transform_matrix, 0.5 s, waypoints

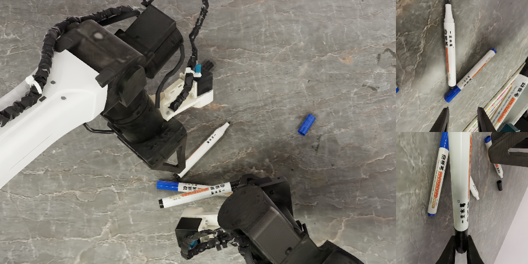R 244 -69 85, 57 23 -79, 75 26 61, 14. L 272 49 77, -31 -38 -87, -52 -70 49, 32. Camera 163 -5 751, 22 2 -98, 11 -99 0
right matrix: -0.349 0.746 0.568 0.244 0.937 0.262 0.232 -0.069 0.024 0.613 -0.790 0.085; gripper: 0.014
left matrix: 0.794 -0.524 -0.310 0.272 -0.608 -0.695 -0.383 0.049 -0.015 0.493 -0.870 0.077; gripper: 0.032

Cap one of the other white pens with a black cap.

right matrix: 0.109 0.879 0.465 0.239 0.994 -0.094 -0.055 -0.100 -0.004 0.468 -0.884 0.080; gripper: 0.000
left matrix: 0.867 -0.488 -0.105 0.330 -0.499 -0.845 -0.193 0.061 0.005 0.220 -0.976 0.057; gripper: 0.033
